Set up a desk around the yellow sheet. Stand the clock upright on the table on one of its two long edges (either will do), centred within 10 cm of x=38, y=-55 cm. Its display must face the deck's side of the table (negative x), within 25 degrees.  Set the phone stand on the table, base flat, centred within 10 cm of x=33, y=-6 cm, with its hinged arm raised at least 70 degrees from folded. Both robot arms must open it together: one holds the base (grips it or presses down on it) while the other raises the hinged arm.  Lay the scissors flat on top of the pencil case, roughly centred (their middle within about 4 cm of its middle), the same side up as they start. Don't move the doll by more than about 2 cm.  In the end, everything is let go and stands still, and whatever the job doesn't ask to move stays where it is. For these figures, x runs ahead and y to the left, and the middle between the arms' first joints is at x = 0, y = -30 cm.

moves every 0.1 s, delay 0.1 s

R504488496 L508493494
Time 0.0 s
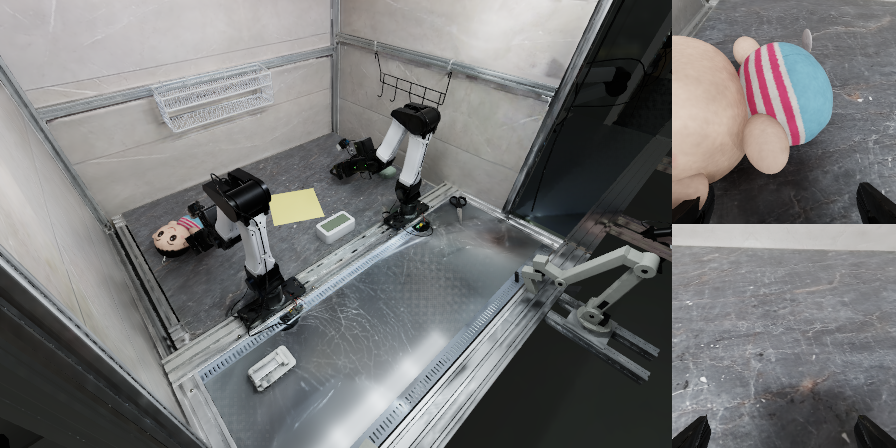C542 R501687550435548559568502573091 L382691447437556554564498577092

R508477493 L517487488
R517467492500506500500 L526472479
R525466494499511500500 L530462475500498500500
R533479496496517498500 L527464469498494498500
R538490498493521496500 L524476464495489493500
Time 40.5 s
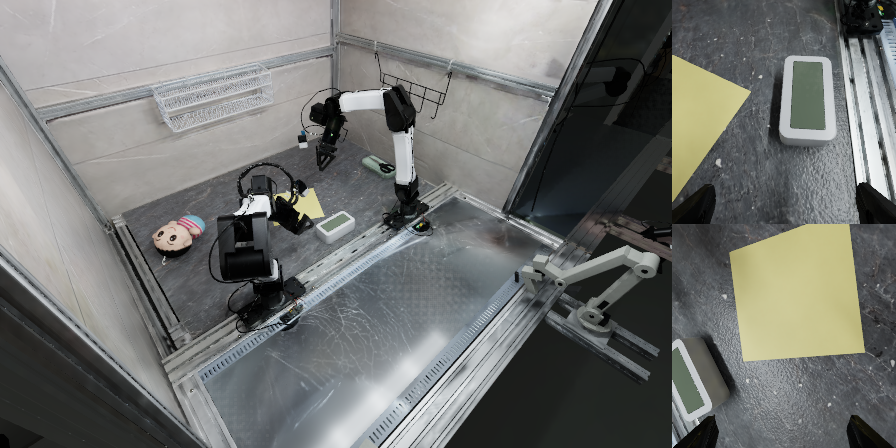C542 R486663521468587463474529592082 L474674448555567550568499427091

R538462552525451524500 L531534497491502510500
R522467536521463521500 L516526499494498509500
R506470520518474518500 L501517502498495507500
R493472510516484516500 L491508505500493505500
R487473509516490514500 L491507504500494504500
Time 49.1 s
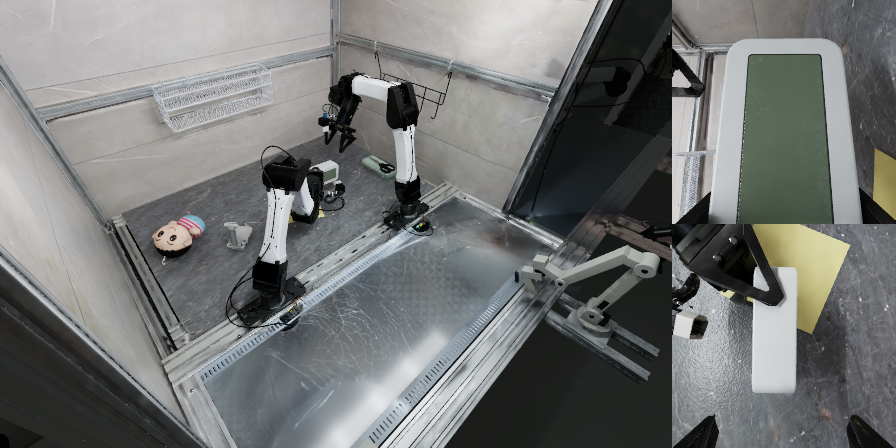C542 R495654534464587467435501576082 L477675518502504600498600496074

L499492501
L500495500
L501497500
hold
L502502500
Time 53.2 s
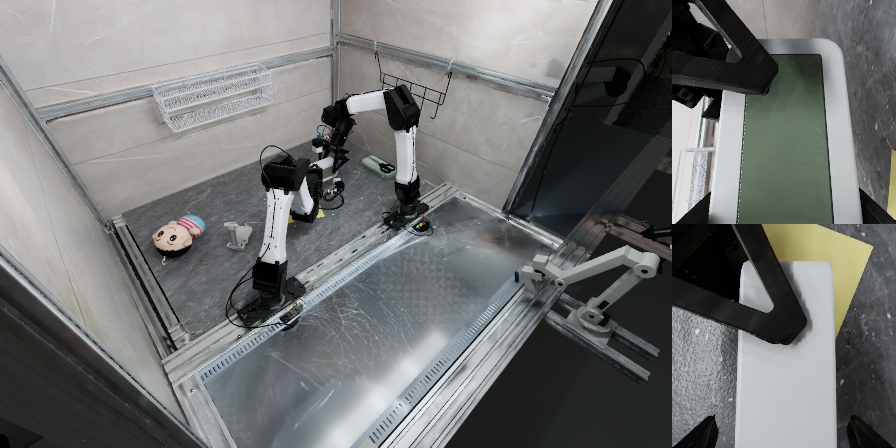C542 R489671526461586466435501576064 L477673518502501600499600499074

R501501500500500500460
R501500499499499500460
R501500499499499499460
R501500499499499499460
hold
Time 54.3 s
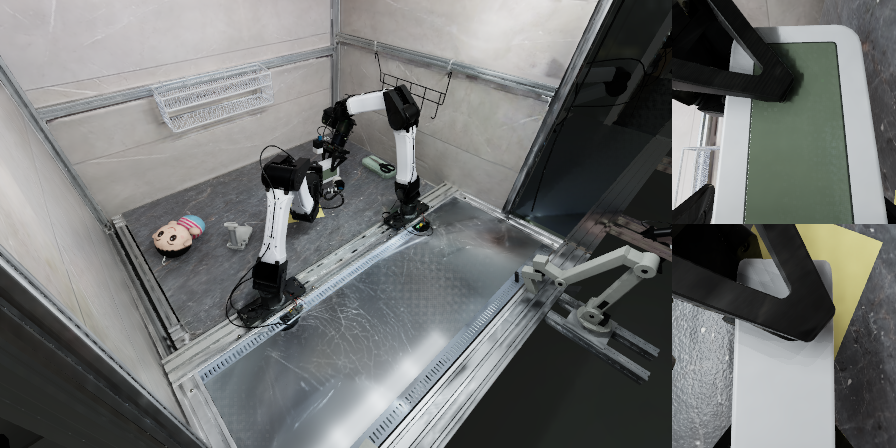C542 R490672525463586464435504576046 L477672518501500600499600500090

R496497503 L501505498
R496498503 L501504498
R497499502 L500505498
R499500511 L500505491
R500500520 L500504483
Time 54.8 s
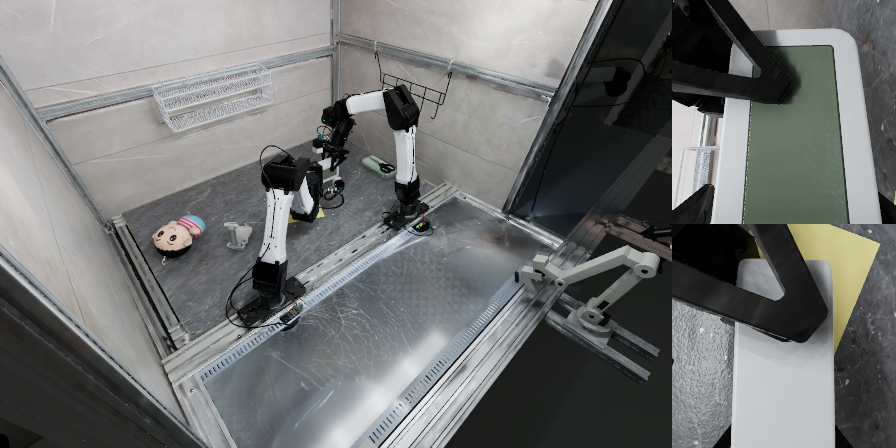C542 R489671526463586465434503575046 L477672518501501600499600499090

R510505534 L500503478
R522511543501500499490 L500495477
R531518544 L501491484
R534524539501498498490 L503489491
R530530528501496497490 L503490497
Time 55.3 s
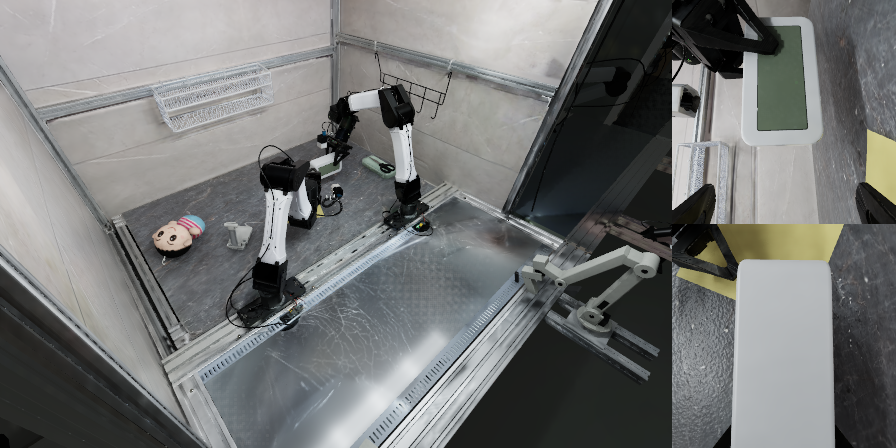C542 R495676544460586468437500578046 L476675511502503600498600497091

R525533521501496497490 L501492498
R518532513501496497490 L501493498
R513531508502496498490 L501494498
R510527501501497498490 L501495498
R509525497500498497490 L501497499
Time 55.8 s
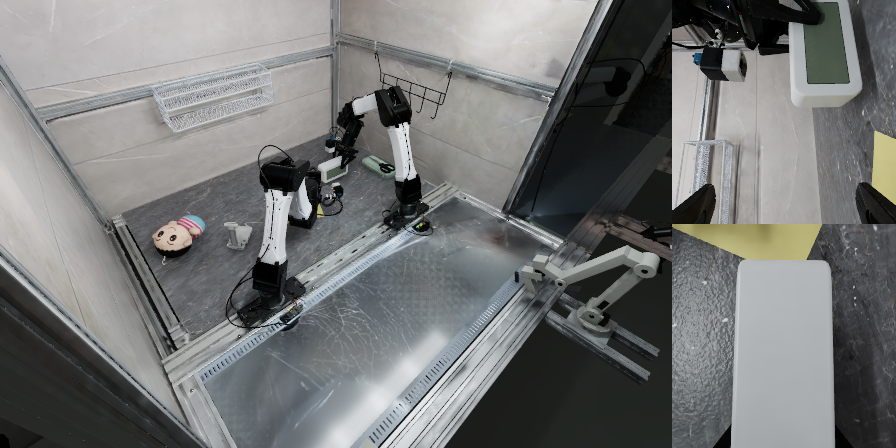C542 R500686551461586468435499576046 L476673511501501600499600499091

R508522496499499496490
R508520496499500496490
R508517495499500496490
R509514494498500496490
R509511494498500496490
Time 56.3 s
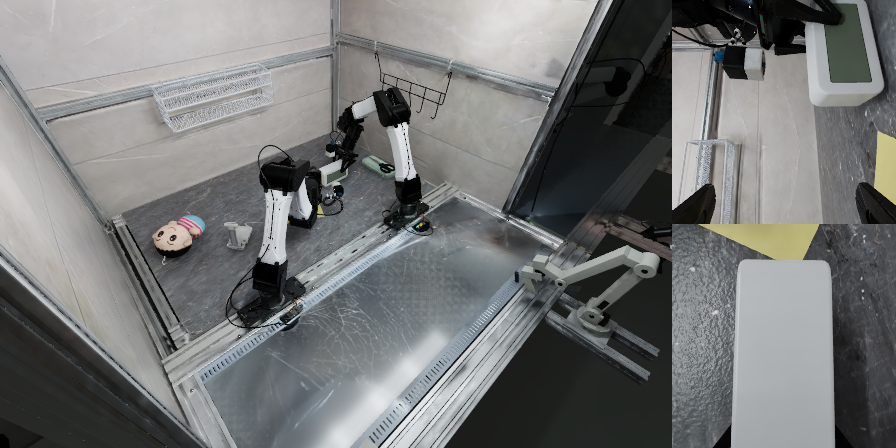C542 R500689551461586468434498575046 L476673511501501600499600499091

R509510493498500496490
R509510493498500496490
R509510493498500496490
R508508494498500496490
R506505496499500497490
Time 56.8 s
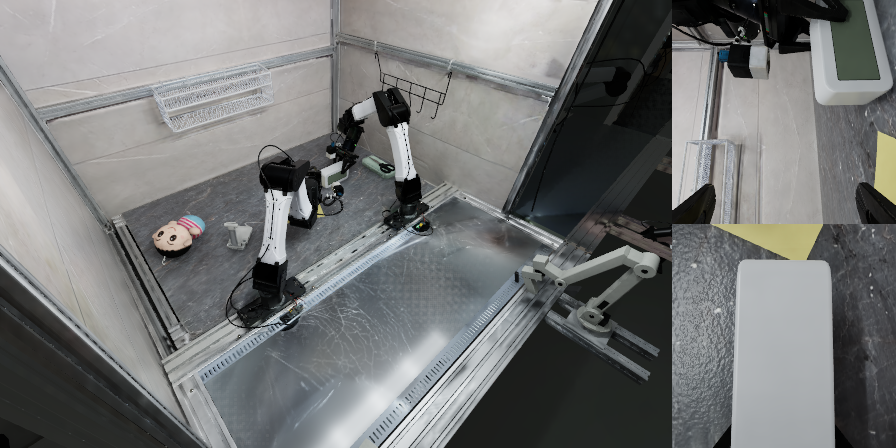C542 R501691550462587468434499575046 L476673511501501600499600499091

R506505496499500497490
R506505497499500497490
R506505497499500497490
R506504497499500497490
R506504497499500497490
R506504497499500497490
R506504497499500497490
R505504497499500497490
R505504497499500497490
R505502497499500497490
R506500497499500497490
R506500497499500497533
R505501497499500497533
R505500497499500497528
R500496500
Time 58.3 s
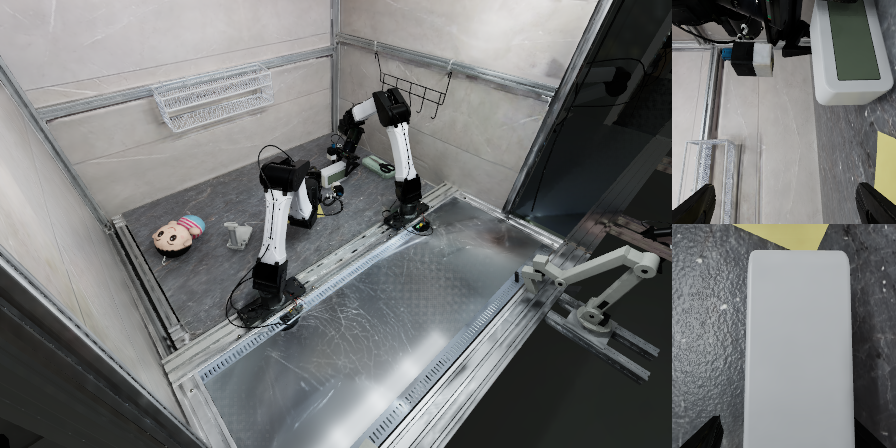C542 R502692549464587467434501575076 L476673511501501600499600499091

R498495502
R497495502
R497495503
R496495503
R496495503
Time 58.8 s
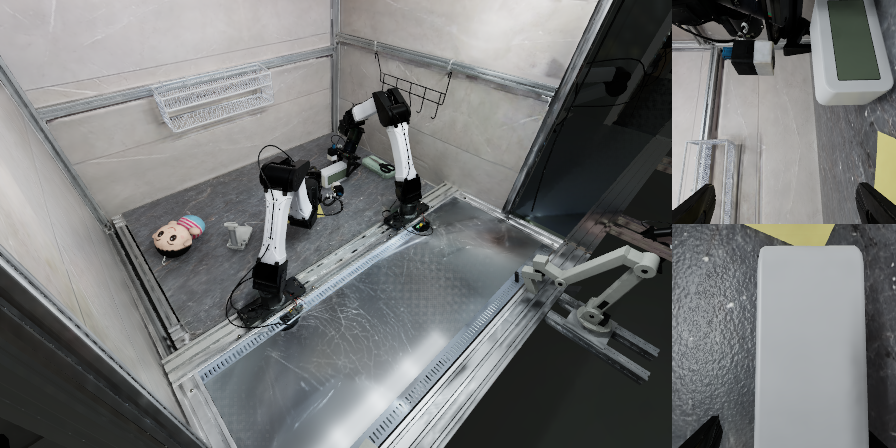C542 R503692549466587466434503575077 L476673511501501600499600499091

R497490504
R499484504
R502475504
R505467504
R508460504
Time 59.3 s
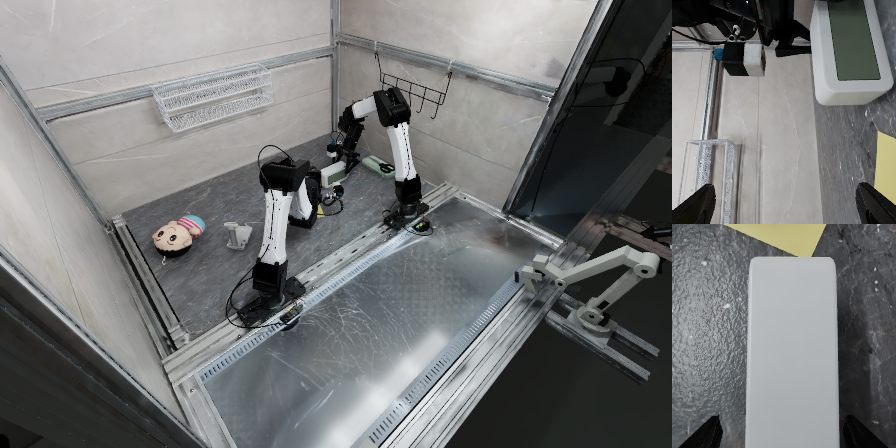C542 R503687551465588467434502575077 L476673511501501600499600499091

R509455503
R507465499
R506477495
R504488493
R503493495
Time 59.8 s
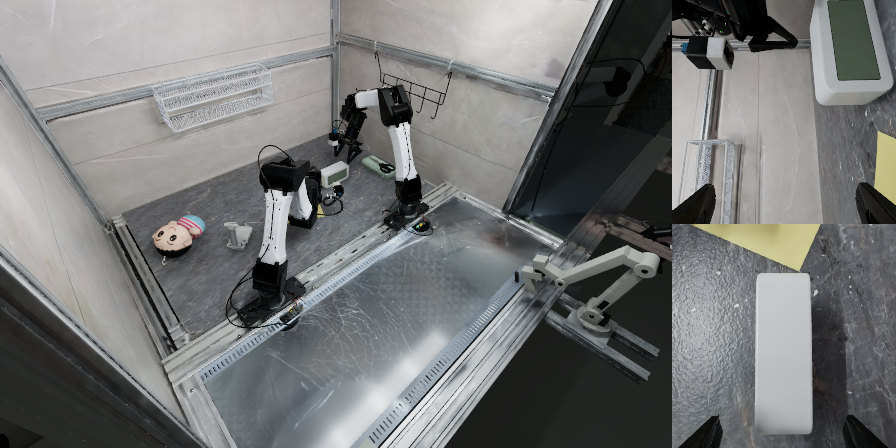C542 R504678553465587466434503575077 L476673511501501600499600499091

R501493497
R501493498
R500494499
R500495499
R500498499
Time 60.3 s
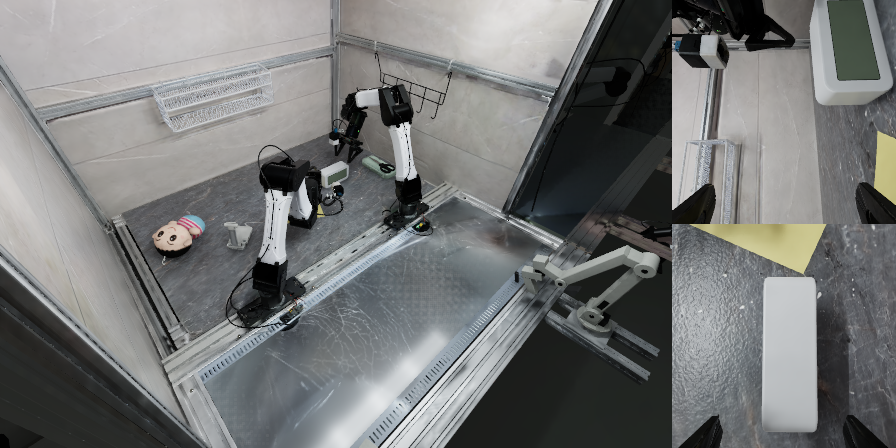C542 R505676552464587467434502575077 L476673511501501600499600499091

hold
hold
hold
hold
hold
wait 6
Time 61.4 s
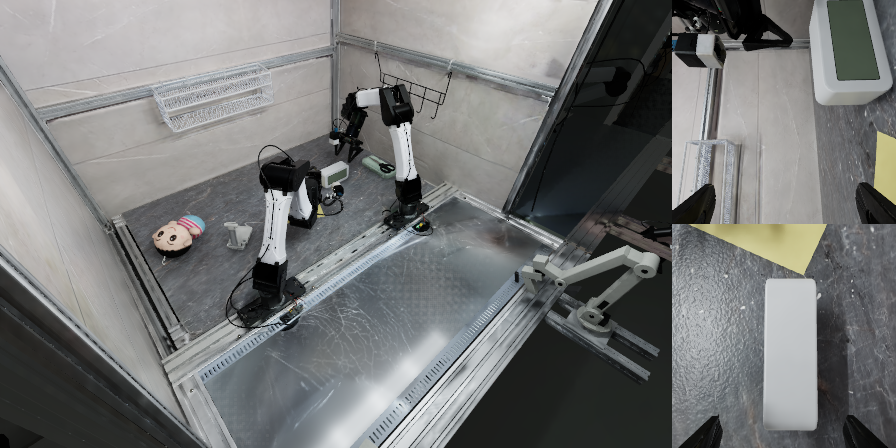C542 R505676552464587467434502575077 L476673511501501600499600499091

hold
hold
hold
hold
hold
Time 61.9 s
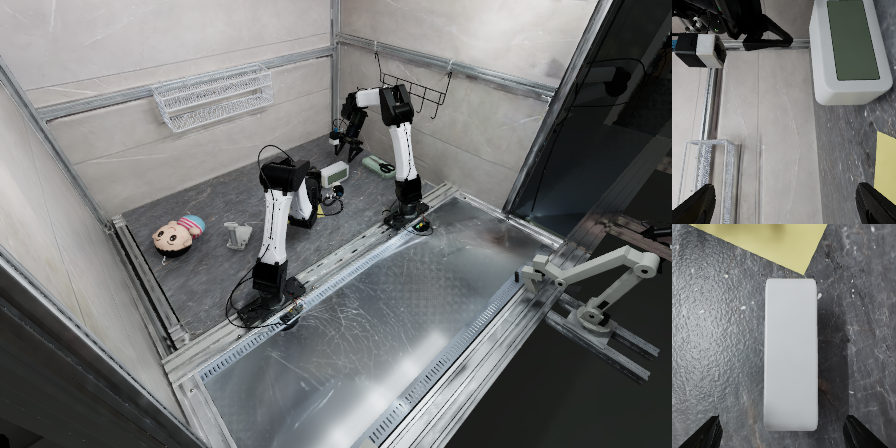C542 R505676552464587467434502575077 L476673511501501600499600499091

done
